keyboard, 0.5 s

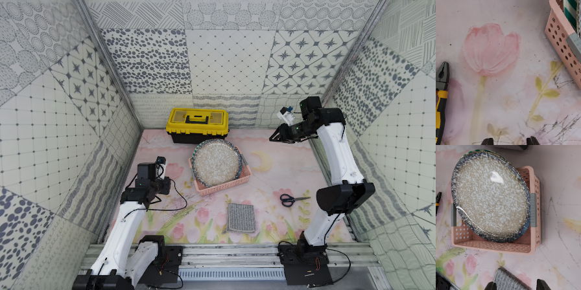R 246 575 505, -57 77 29, 82 51 27, 30. L -234 728 383, 7 77 63, 99 2 -13, 22. Camera 882, 0 77 63, 100 -1 0

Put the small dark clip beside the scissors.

R> x1 L> a98 f19 w1 i4 e7 l2
